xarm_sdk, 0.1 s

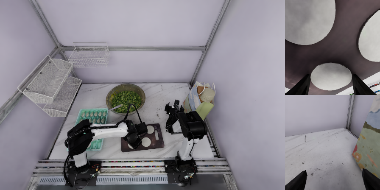R 412 -328 83, 92 -33 -19, -33 -94 2, 93. L 137 3 26, 0 0 -100, -65 -76 0, 67. Camera -131 -60 876, 64 -1 -77, -1 -100 0
right.set_servo_cartesian([412.4, -327.9, 83.1, 172.7, -78.8, -12.2])
right.set_gripper_position(850)
left.set_servo_cartesian([137.1, 3.4, 26.2, -180.0, 0.3, -40.5])
left.set_gripper_position(611)

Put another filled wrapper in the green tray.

right.set_servo_cartesian([412.5, -327.9, 83.1, 172.9, -78.9, -12.4])
left.set_servo_cartesian([136.2, 5.3, 25.7, -179.9, 1.0, -40.5])
left.set_gripper_position(571)
